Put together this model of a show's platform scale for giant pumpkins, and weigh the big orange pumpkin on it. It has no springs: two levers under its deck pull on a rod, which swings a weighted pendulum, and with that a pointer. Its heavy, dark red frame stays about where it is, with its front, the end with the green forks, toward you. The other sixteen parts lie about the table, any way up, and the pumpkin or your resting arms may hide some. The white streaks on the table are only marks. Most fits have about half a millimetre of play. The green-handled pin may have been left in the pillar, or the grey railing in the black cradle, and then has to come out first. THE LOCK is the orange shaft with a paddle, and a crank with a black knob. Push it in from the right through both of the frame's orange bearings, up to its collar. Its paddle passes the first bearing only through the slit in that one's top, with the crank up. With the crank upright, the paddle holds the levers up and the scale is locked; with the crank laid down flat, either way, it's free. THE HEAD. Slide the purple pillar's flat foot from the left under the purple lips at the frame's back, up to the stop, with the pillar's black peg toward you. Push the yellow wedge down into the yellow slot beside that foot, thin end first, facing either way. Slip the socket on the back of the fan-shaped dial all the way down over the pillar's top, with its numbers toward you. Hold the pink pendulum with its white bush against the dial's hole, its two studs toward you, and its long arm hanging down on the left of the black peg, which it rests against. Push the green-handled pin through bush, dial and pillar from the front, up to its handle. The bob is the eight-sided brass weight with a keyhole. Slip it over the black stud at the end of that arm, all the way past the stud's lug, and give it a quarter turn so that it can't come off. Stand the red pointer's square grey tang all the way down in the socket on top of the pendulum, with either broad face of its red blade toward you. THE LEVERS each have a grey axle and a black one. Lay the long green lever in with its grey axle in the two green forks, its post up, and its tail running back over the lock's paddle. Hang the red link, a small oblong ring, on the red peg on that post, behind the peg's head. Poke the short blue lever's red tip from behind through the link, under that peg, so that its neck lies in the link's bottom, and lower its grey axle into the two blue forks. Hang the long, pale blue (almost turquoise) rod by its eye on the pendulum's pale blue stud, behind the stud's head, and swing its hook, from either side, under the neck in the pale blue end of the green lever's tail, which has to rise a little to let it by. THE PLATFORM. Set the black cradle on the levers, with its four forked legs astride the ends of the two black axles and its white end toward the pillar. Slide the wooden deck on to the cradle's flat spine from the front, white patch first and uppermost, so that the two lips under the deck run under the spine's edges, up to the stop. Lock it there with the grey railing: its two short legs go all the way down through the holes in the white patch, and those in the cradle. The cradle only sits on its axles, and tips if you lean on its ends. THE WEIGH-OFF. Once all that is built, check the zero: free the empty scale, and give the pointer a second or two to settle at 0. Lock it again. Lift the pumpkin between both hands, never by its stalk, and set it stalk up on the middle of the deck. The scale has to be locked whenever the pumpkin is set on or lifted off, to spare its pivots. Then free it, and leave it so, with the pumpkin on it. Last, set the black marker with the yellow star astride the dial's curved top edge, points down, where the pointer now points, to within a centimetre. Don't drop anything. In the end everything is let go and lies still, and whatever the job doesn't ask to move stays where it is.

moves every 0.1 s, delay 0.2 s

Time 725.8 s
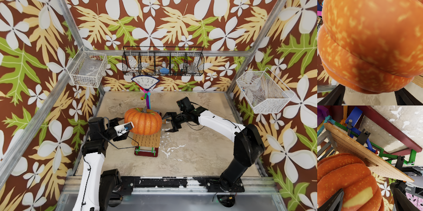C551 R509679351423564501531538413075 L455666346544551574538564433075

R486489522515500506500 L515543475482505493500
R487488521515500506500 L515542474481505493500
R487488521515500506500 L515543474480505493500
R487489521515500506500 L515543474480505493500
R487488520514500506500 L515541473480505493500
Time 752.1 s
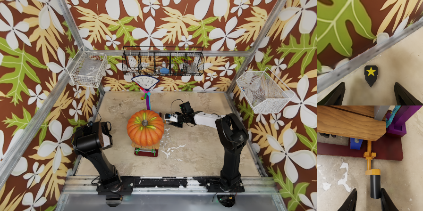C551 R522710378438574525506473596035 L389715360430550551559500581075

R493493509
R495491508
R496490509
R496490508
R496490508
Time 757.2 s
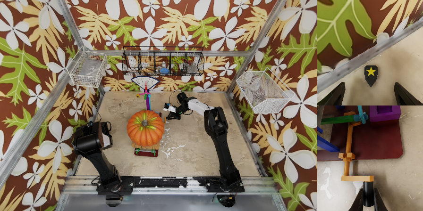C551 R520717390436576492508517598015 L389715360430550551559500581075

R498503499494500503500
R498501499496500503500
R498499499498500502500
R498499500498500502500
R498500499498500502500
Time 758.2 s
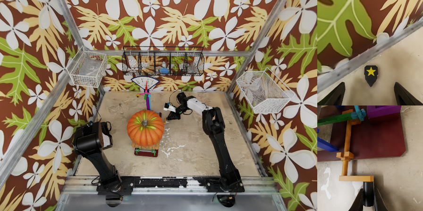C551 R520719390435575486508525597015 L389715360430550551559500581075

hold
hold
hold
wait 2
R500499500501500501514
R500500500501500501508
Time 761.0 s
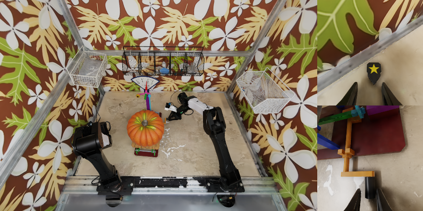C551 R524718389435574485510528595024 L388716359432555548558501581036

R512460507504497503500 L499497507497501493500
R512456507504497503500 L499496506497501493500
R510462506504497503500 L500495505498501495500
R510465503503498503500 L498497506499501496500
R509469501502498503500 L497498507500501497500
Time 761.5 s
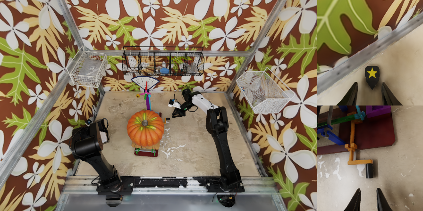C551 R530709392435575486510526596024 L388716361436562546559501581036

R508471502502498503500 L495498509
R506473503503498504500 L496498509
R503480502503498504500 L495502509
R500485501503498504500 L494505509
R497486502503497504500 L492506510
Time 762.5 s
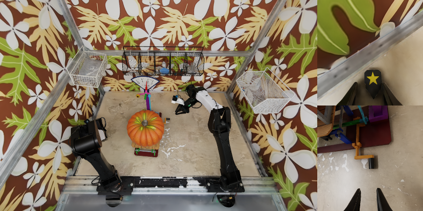C551 R534702392436575485509527596024 L385720362439565544559500581036

R497494501501499503500 L497499508
R498496500 L498499507
R499497500 L498499507
L498499507
L498499506
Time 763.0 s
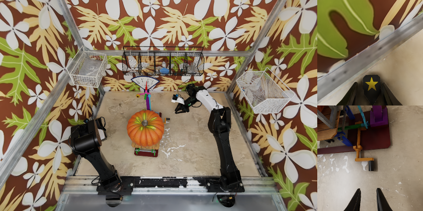C551 R533699393434574486507524597024 L384719364438565545559500581036

L499499504
L499499502
hold
hold
hold
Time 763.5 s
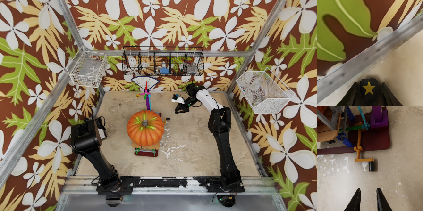C551 R533699393434573486507525597024 L383719365439564546560499580036

hold
L500499501501500500464
L500500500501500500464
L500500500501500500476
L500500500500500500476
L500500499500500500476
hold
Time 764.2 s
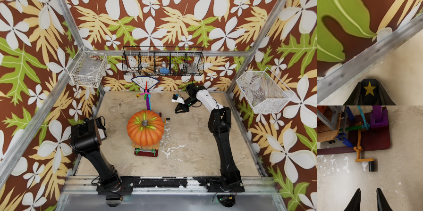C551 R533699393434573486507525597024 L383719365439564546560499580025

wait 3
L505493500
L510485501
L513481501500503500490
L513478501500505501490
L512481500500509501490
L514488498498513500490
L520492498496518499490
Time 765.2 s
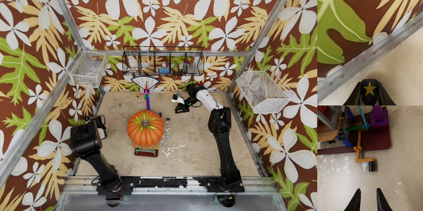C551 R533699393434573486507525597024 L385713367439562550562498578025

L524491500496522500490
L530489503497525500490
L536490505497528500490
L540492506497529500490
L543494506497530500490
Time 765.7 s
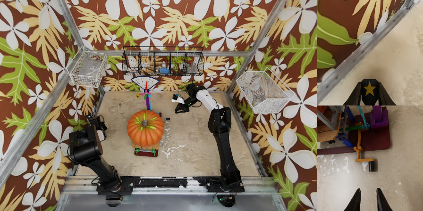C551 R533699393434573486507525597024 L392710368453563562580499561025

L545496505497530500490
L548498506497531499490
L549499506497531499490
L548501505498531499490
L546503504498530500490
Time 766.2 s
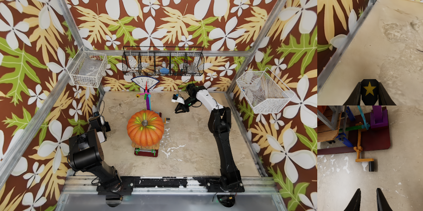C551 R533699393434573486507525597024 L405708371476564573595500531025

L544503504498530500490
L540506503498530500490
L537508502498530499490
L531510503498528499490
L526509503498527499490
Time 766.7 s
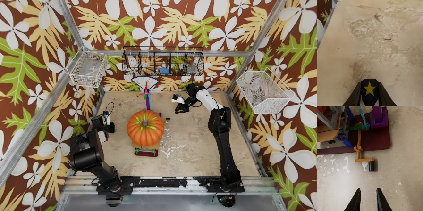C551 R533699393434573486507525597024 L418710372501566576600501498025

L522507503499521499490
L517507501500515499490
L515507500500510498490
L512506500500507498490
L509505501500505498490
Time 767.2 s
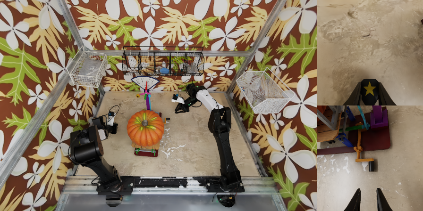C551 R533699393434573486507525597024 L423714373517567572597501476025

L507505502501504499490
L507506502501503499490
L507504501501503499490
L506501500501503499490
L506500500501503498490
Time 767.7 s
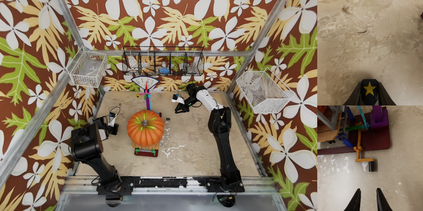C551 R533699393434573486507525597024 L424716374518567572597501475025

L507501499501503498490
L507501499500503498490
L508501498500503498490
L506502498
L505502498
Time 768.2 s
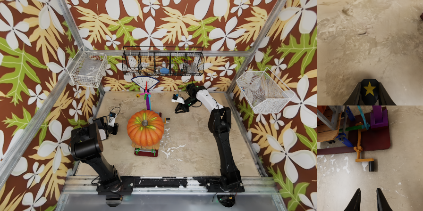C551 R533699393434573486507525597024 L424716374519566572596501474025

L504502498
L502502498
L502501499
hold
hold
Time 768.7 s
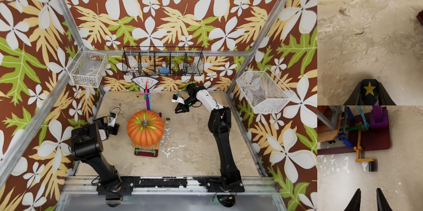C551 R533699393434573486507525597024 L425716374521566572596500472025

L500504500
L499507499
L499509500
L499505500
L498503502
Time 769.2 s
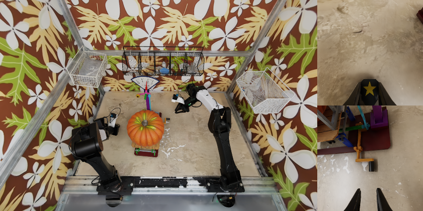C551 R533699393434573486507525597024 L426719373522567571596499472025

L498502503
L498502503
L499501501
L499501500
hold
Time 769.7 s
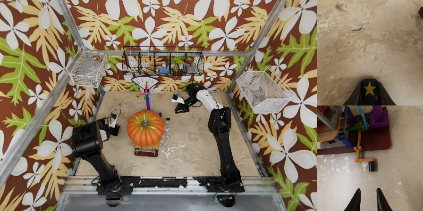C551 R533699393434573486507525597024 L426719374522566572596500472025

hold
hold
hold
hold
L499502499
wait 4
L499501499499499500515
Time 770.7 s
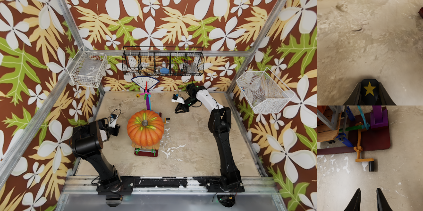C551 R533699393434573486507525597024 L425720374521566572596500472025

L499501499499499500515
L499501499499499500514
hold
hold
hold
hold
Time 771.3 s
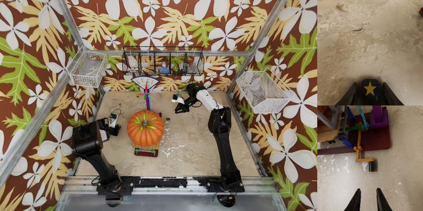C551 R533699393434573486507525597024 L425720374521566572596500472039

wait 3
L498496494499499500506
L496490488499499500506
L495483484
L495477483500499500500
L498474492500500501500
L502476499498502502500
L503483503493502503500
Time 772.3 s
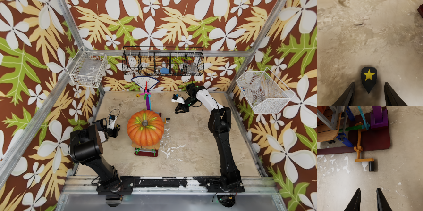C551 R533699393434573486507525597024 L424716369519568570597498475045

L501484507490502505500
L501484509487502506500
L500486508485502507500
L500490505482501507500
L500496503480501507500
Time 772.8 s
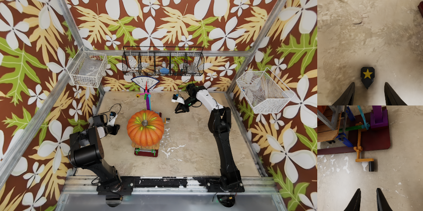C551 R533699393434573486507525597024 L425712370517579559597499474045

L501502499478501506500
L501503498477501506500
L501501498477501506500
L501499499478500506500
L501498498477500506500
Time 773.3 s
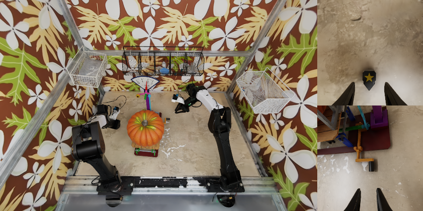C551 R533699393434573486507525597024 L425712373510593537596500473045

L501498496477499506500
L501498496476499506500
L501498494476499506500
L501497493475499506500
L501497492475498506500
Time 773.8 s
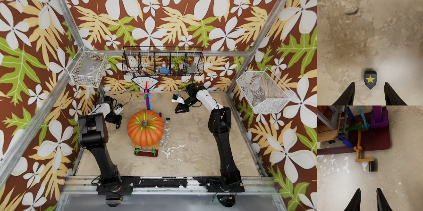C551 R533699393434573486507525597024 L426711376502599511596501471045

L501496491478498505500
L501496489481498504500
L501495487486498503500
L501495489491499501500
L501495492495499500500
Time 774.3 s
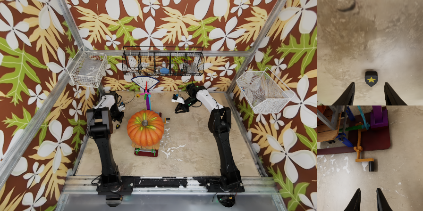C551 R533699393434573486507525597024 L426711377495599488596501471045

L501496496
L501496499
L501496500
L501497500
hold
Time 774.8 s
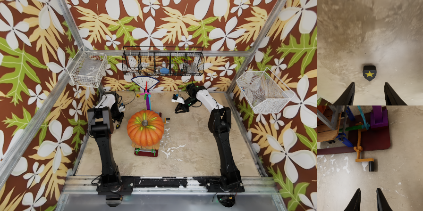C551 R533699393434573486507525597024 L426710375495599484596500472045

hold
hold
hold
hold
L499507500
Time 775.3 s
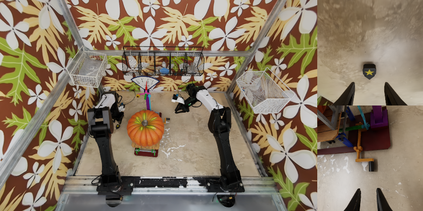C551 R533699393434573486507525597024 L426710375495599484596500472045

L498513499500499500500
L496517499
L496519498
L497519497
L498516498
L498515498
L497514499
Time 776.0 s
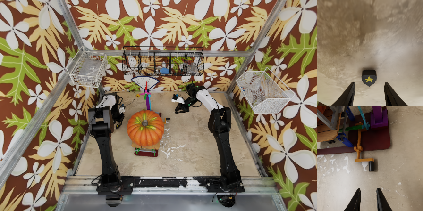C551 R533699393434573486507525597024 L426715374495598483596500472045

L497515498
L497513498
L497510498
L497507498
L497506498
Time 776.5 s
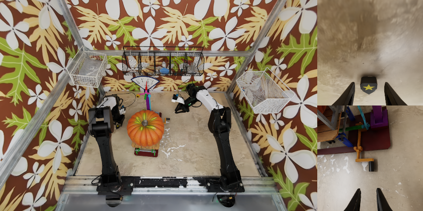C551 R533699393434573486507525597024 L426718374495598483596500472045

L498506497
L498504498
L498502499
hold
hold
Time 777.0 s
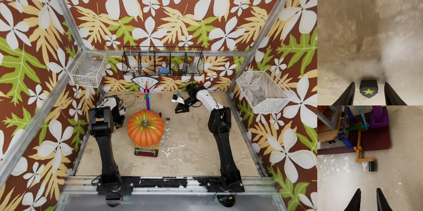C551 R533699393434573486507525597024 L425719374495599483596500473045

hold
hold
L500499500501500500460
L500499500501500500460
L500499500500500501475
